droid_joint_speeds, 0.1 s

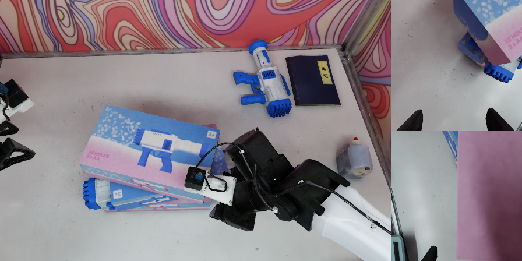R joints 40 75 59 -48 -17 -31, 203 -74 159, 12 49 -86, 96 -26 -1, 41. L joints 14 86 89 -80 28 62, 305 301 252, 32 -40 -86, -77 -64 1, 65. Camera 20 -17 795, 49 -3 -87, -3 -100 2

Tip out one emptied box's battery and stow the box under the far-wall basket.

[0.06, 0.09, 0.03, 0.07, 0.03, 0.06, 0.57, 0.00, 0.00, 0.00, 0.00, 0.00, 0.00, 0.30]
